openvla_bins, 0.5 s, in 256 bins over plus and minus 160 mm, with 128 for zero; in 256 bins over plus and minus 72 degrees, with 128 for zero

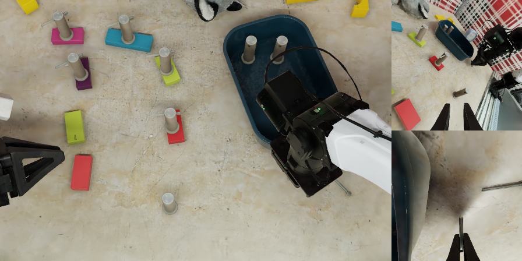R 174 69 846, 7 30 95, 55 78 -29, 3. L -206 36 723, 87 -23 43, 48 32 -82, 15. Camera 853, 0 -36 -93

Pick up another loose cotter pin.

106 112 98 145 103 60 0 128 128 128 128 128 128 42
